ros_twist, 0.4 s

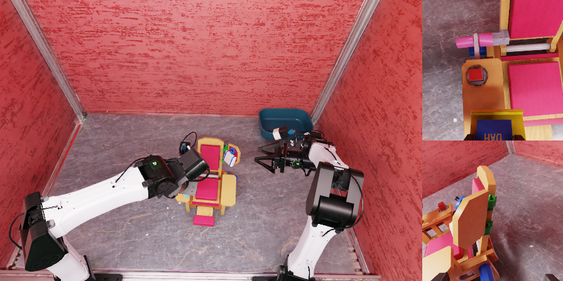R 393 -242 172, 28 94 -20, 88 -33 -34, 65. L 270 16 190, 53 -10 -84, -15 -99 2, 25. Camera -117 -55 872, 63 -1 -78, 1 -100 2

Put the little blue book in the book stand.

right_twist: {linear: {x: 0.000, y: 0.000, z: 0.000}, angular: {x: 0.00, y: 0.00, z: 0.00}}
right_gripper: {position: 0.066}
left_twist: {linear: {x: 0.002, y: -0.001, z: -0.009}, angular: {x: 0.02, y: 0.02, z: 0.01}}
left_gripper: {position: 0.014}
